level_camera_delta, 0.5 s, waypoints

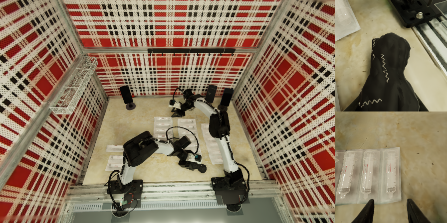R 55 827 634, -74 67 -2, 0 2 100, 46. L 178 895 273, 67 66 -33, -42 -3 -91, 55. Camera 910, 1 78 62, 100 -2 0

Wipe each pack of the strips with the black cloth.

R500500500500500500499 L504503502501500497460
